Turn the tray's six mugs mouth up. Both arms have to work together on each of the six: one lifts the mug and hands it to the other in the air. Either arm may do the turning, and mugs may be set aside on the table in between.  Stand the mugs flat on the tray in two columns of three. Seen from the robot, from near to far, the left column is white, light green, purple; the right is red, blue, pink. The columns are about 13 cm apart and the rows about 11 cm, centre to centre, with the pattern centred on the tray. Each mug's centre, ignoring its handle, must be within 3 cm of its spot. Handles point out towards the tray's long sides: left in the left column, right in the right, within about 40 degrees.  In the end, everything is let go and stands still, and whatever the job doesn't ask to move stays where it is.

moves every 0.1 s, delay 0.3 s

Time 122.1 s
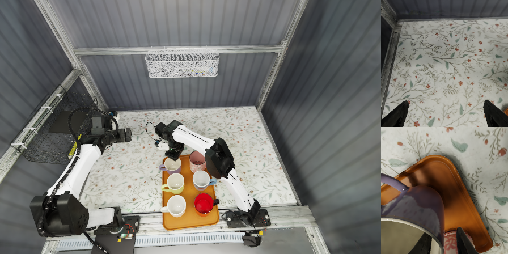C550 R484697364500600501542499591027 L414665384496573569600503502091

R530455518509515509500
R546459529513524513500
R561465536518532518500
R563469543522535522500
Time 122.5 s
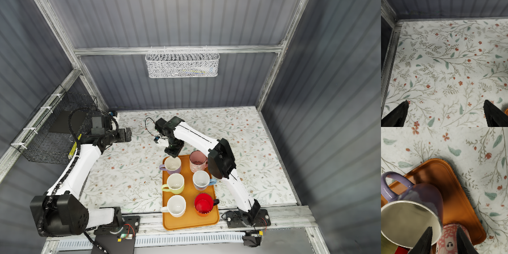C550 R485688365496600504543498590027 L414665384496573569600503502091

R560469542526535525500
R558465541530534527500
R555464535531531526500
R553462530532528525500
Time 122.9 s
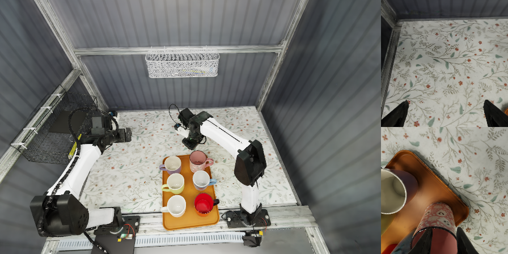C550 R505678369486598517565496576027 L414665384496573569600503502091

R538467526527522520500
R526473522523516517500
R509482521515510511500
R500490518509505508500
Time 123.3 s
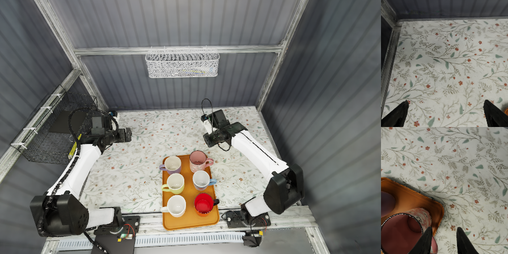C550 R530669374476582551588497547027 L414665384496573569600503502091

R496493517506503505500
R496496514504503504500
R497497512503503504500
R498498512503503503500
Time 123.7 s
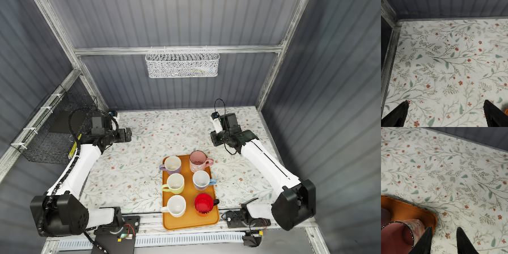C550 R535665375474573563592499539027 L414665384496573569600503502091

R498499510502502503500
R499501508
R500502505
R499501502
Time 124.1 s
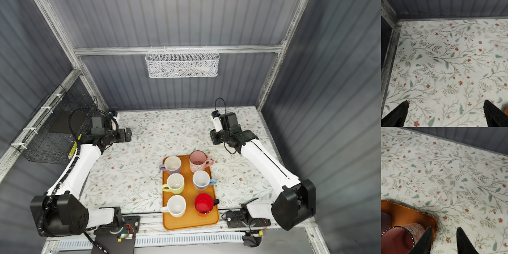C550 R534664377473570566593501537027 L414665384496573569600503502091

hold
hold
hold
R500501499
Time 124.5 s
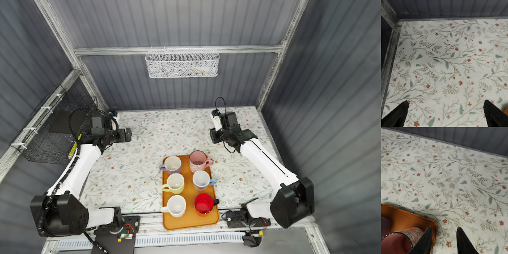C550 R534664379473569567593502536027 L414665384496573569600503502091

hold
hold
hold
hold
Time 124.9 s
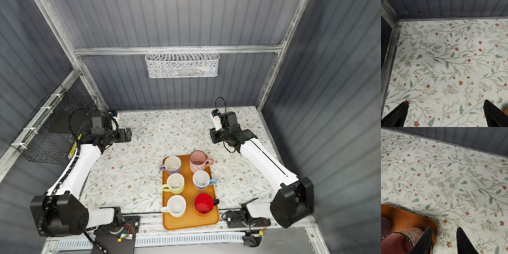C550 R534664379473569567593502536027 L414665384496573569600503502091

hold
hold
hold
hold
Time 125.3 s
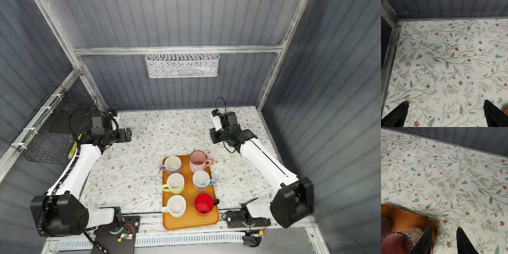C550 R534664379473569567593502536027 L414665384496573569600503502091

hold
hold
hold
hold
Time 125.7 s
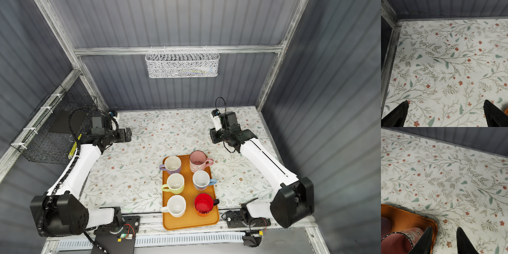C550 R534664379473569567593502536027 L414665384496573569600503502091

done
